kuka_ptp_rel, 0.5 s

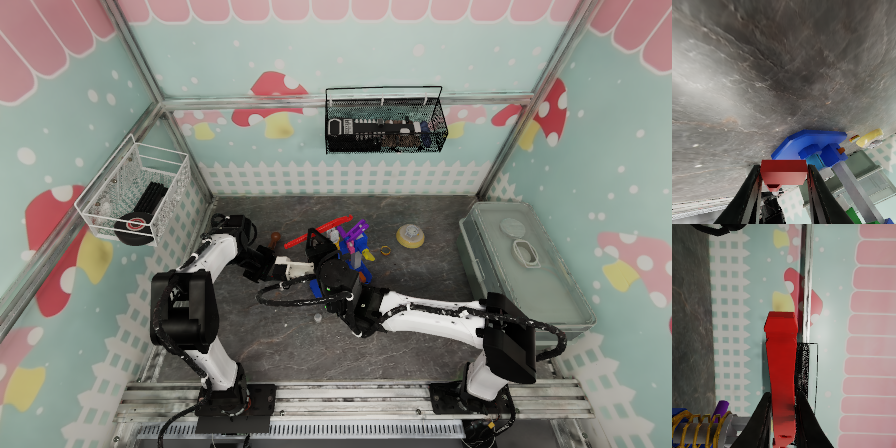R joints 67 98 70 26 48 -90, 306 99 316, 94 33 0, -1 3 100, 17. L joints 1 100 69 -52 30 -58, 336 229 84, 13 -49 -86, 82 -43 37, 32. Camera -115 47 883, 63 -1 -78, -1 -100 0

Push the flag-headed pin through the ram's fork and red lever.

R: GRIP(3.6)
L: PTP_REL {A1 -1.14, A2 -3.85, A3 -0.72, A4 12.59, A5 12.47, A6 -0.08}
L: GRIP(20.0)
